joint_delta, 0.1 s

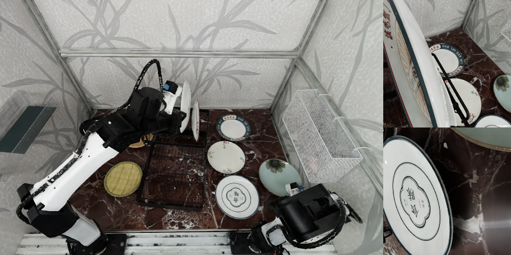R joints -72 86 40 -71 -33 -51, 123 -388 70, 40 53 -75, -34 -67 -66, 28. L joints -45 92 109 -45 -2 -17, 324 -22 410, 64 -61 -47, -57 -79 23, 5. Camera -114 -41 887, 63 -2 -78, -1 -100 1

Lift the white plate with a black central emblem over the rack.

R506506496441500495501 L504504512526500498495
